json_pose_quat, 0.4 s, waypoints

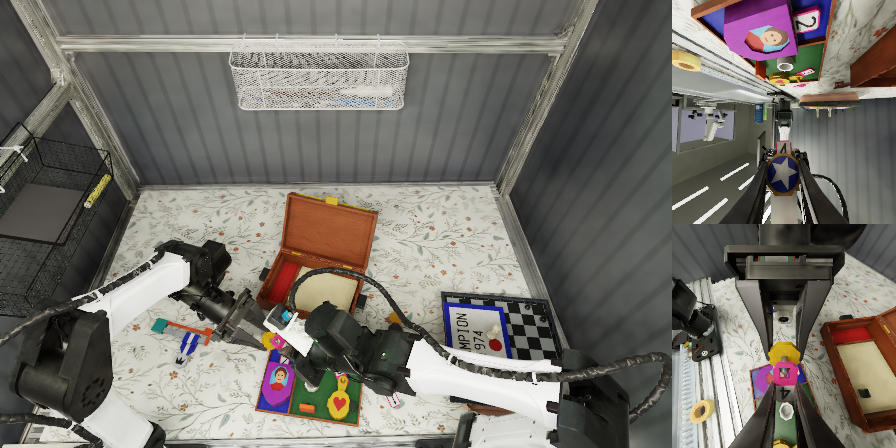R 164 41 170, 34 72 -61, 90 -44 -3, 21. L 184 84 164, -40 -79 -46, 90 -44 -3, 33. Camera -122 -49 882, 63 -1 -77, -2 -100 0
{"right": {"position": [0.164, 0.041, 0.170], "rotation": [0.246, -0.765, -0.467, -0.370], "gripper": 0.021}, "left": {"position": [0.184, 0.084, 0.164], "rotation": [0.266, 0.721, 0.458, -0.447], "gripper": 0.033}}

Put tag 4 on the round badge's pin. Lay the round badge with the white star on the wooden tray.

{"right": {"position": [0.170, 0.053, 0.162], "rotation": [0.245, -0.764, -0.469, -0.370], "gripper": 0.000}, "left": {"rotation": [0.265, 0.720, 0.459, -0.449], "gripper": 0.000}}
